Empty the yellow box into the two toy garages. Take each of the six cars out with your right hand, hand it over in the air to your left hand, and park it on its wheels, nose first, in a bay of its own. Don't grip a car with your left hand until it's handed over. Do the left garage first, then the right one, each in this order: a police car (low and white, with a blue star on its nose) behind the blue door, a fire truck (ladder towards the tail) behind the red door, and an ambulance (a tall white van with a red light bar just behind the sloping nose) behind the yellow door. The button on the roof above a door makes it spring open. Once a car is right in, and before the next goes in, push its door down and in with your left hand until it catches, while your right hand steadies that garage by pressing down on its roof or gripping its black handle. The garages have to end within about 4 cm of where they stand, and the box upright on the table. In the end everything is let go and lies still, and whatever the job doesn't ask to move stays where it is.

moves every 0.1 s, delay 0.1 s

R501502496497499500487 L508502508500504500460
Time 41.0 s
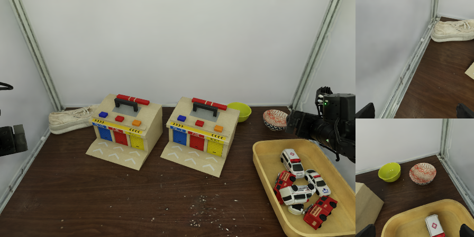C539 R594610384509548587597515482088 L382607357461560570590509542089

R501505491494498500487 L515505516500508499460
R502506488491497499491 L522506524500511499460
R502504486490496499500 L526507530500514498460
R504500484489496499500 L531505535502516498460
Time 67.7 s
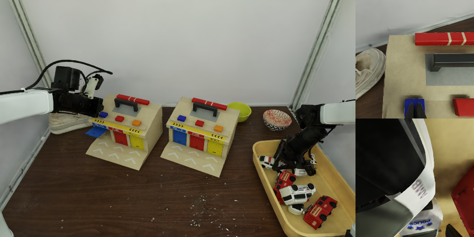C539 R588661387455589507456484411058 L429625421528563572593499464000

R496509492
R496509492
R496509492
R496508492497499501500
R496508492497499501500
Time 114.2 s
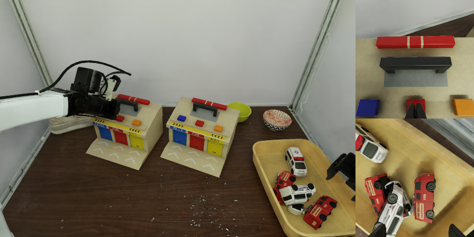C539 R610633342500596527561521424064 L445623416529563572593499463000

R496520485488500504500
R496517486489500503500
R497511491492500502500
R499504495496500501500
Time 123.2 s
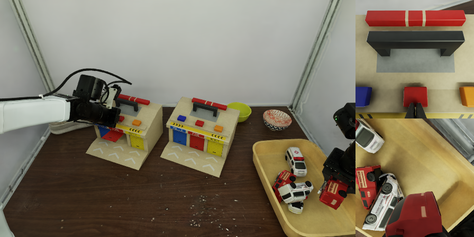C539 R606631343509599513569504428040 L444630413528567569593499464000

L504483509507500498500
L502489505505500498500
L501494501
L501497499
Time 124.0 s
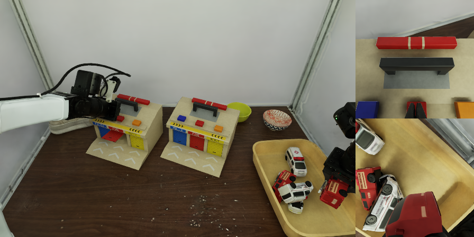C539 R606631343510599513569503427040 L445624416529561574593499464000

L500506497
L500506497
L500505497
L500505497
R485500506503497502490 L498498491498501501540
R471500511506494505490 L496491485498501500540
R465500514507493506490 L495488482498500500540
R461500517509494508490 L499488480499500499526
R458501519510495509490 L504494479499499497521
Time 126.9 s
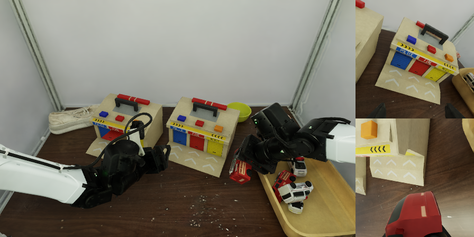C539 R546632365466582547583549474040 L487626370547524585582453468063

R456494516510490511490 L521506481505490485500
R459493515510490510490 L519506483505491486500
R456491516511489511490 L521507480504491486500
R456487516512489511490 L520503483505491485500
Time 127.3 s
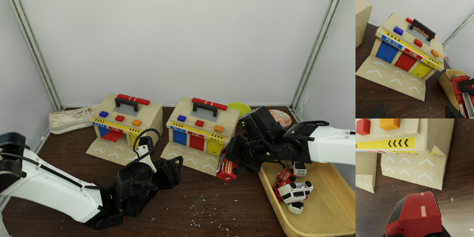C539 R536634369459577548582554482040 L496630360546515587577444469063

R456484516512489512490 L521500484505491485500
R464482513511491511490 L516497491504492487500
R467479513510492511490 L513495495504493488500
R469476512510493510490 L511495497503493490500
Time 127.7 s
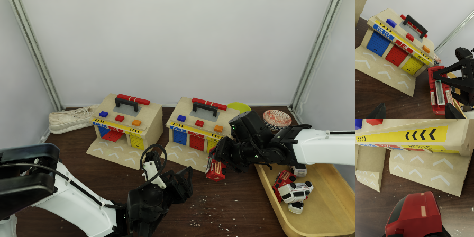C539 R529636371454574549581558488040 L502631354544507589572437469063

R469477511510492510490 L512499495503494492500
R471479510509492509490 L513503494502496494500
R474481509508493509490 L510504495502496495500
R476480508508494508490 L509504497502496496500
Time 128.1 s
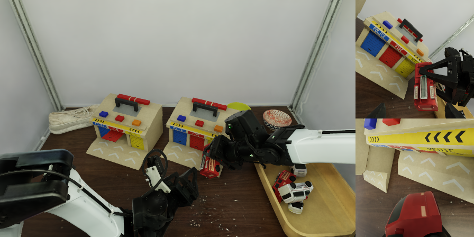C539 R524635373450570551579561493040 L505630352542501591567432470063

R476480508508494508490 L509504497501496496500
R476479507508494508490 L510505497501497497500
R477480507508494508490 L510506496501497498500
R480480506507494508490 L508507498
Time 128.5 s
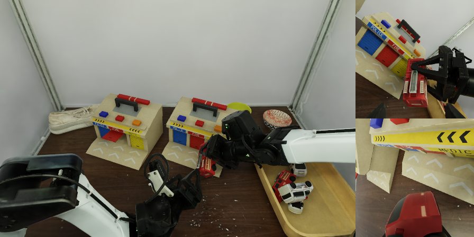C539 R521635374448568551578563496040 L507629350540498592564429470063

R482480505507494507490 L505507500
R484480504506495507490 L504506502
R485480504506495507490 L503506503
R485481504505496507490 L504507502
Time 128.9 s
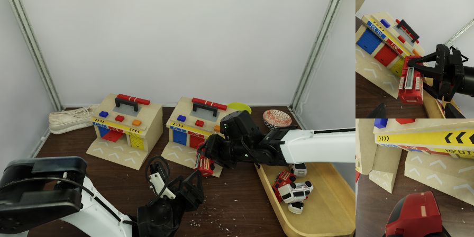C539 R520635374447567551577563497040 L507629349539497592564428471063

R485481504505496506490 L504507502
R487483504505496506490 L503507502
R491488502504497504490 L502505501
R496495500502498502490 L501502501
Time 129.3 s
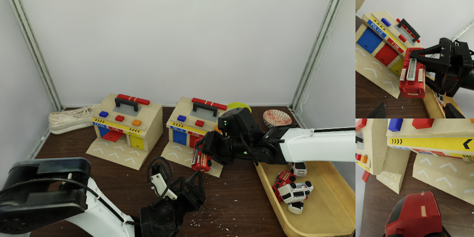C539 R517631376442562552574567503040 L508631350538498592564429471063

hold
hold
R502502499
R502502499
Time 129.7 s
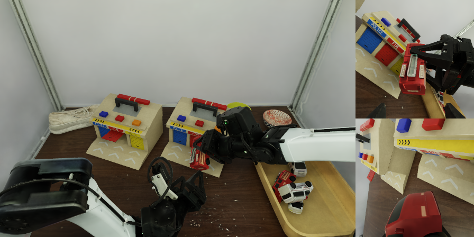C539 R516630376441561552573568504040 L509631350538497592564429471063

R502502499
R502502499
R502502499
R502502499
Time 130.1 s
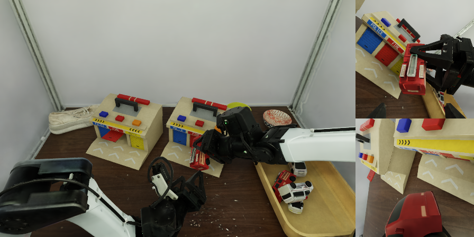C539 R516630376441561552573568504040 L509631350538497592565429471063

R501502499
R502502499
R502502499 L501502506502502499500
R502502499 L503503511503503497500
R501502499 L504503516505504496500
R501502499 L505499519506505494500
L507492520506505493500
L509488518505505492500
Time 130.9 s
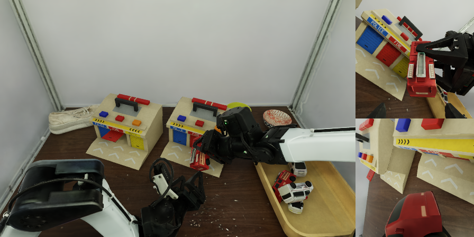C539 R516630375441562552574568504040 L509635354540495592565431468063

L510487515504505493500
L509489511503504494500
L507492509502504496500
L506493508502503497500
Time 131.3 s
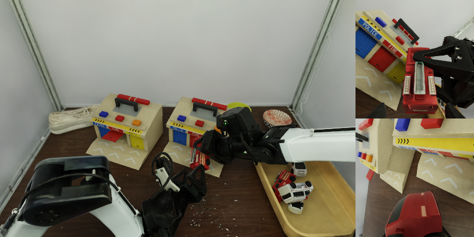C539 R516630375441562552574567504040 L511633358541491591561429465063

L506494509501503498500
L506494510501502498500
L506495510
L505498508
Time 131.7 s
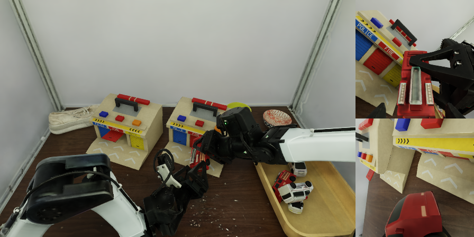C539 R516630375441562552574567504040 L512632361542489590559428464063

L504500505
L503501504
L502501503
L502500503
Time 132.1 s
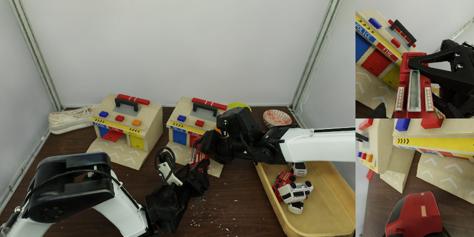C539 R516630375441562552574567504040 L513632362542489590559428464063

L501500503
L501500502
hold
hold
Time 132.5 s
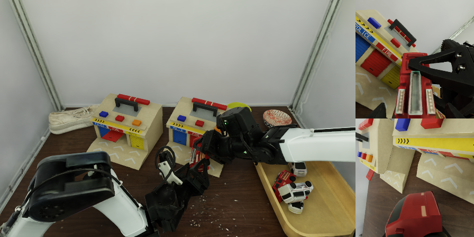C539 R516630375441562552574567504040 L513632362543489590559428463063

L501500500500501499460
L500500500500500499460
L500499500500500499460
L500498499500500499461
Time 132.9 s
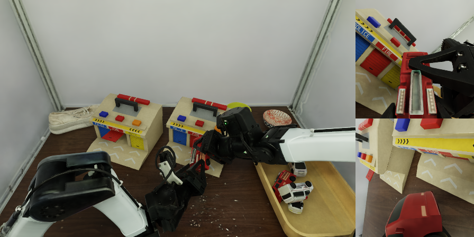C539 R517630375441562552574567504040 L513632362543489590559429463041

L500498499500500499461
L500498499500500499461
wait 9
R500500500500500500522
R500500500500500500522
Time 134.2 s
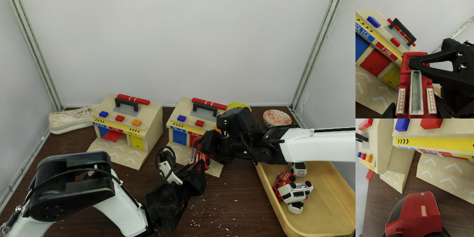C539 R517630375441562552574567504040 L513632362543489590559429463041

R500500500500500500521
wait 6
R509491492
R518482484
R523476479
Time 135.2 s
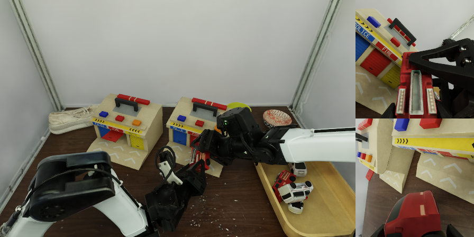C539 R517630375441562552574567503060 L513632362543489590559428463041

R520474483501500500500
R514481488501499499500
R500496502504496494500 L485502502500500505490
R488504513507493490500 L470505503500500510490
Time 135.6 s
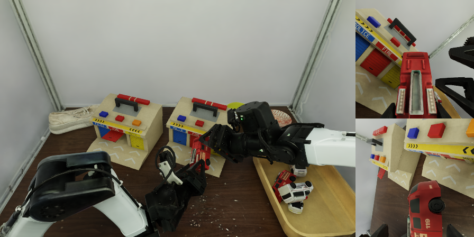C539 R522621370439558554572569506060 L513632362543489590559428463041

R479503523511491489500 L458508502499501514490
R470498531514489490500 L452506504500501517490
R467491534517488491500 L454505503500502518490
R466486535519488493500 L457510501500503520490
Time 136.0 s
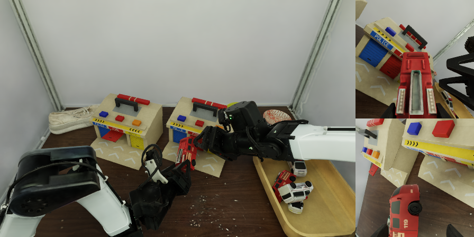C539 R517625375441562552577562515060 L501633364542495590566434465041

R465484536520488493500 L458515500499503522490
R465485537521488493500 L457517500499503523490
R465485537520488493500 L457518499499503523490
R466486537521488493500 L455518499499504523490
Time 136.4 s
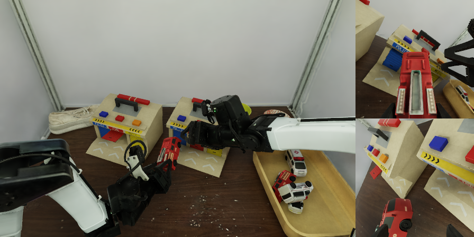C539 R508624383439558554579553532060 L487634365543502590576444466041

R466486537520488492500 L455519499498504523490
R466486536520489492500 L456519499498504523490
R466486536520488492500 L456519498498504523490
R467488536520488492500 L456521497498504524490
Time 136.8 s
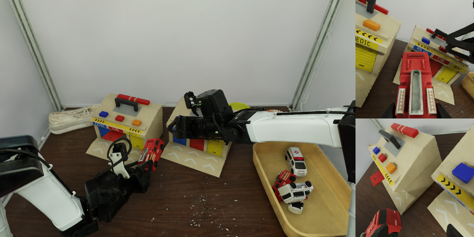C539 R496623393437553556578540549060 L471636366541511590584458466041

R468489535519488492500 L456523497497504524490
R467490535519488492500 L455524497497504525490
R468490535519488492500 L455524496497505525490
R469492534518488492500 L456525495496505524490
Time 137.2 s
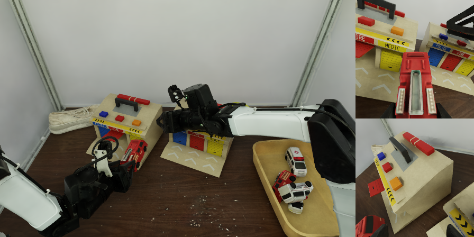C539 R486622402434548558574526562060 L457638368538518591591473468041

R473494532517489492500 L461525495496505522490
R477497530515490491500 L467525496495506521490
R481499528513491491500 L470525496495506520490
R482499528513491491500 L471525496495506519490
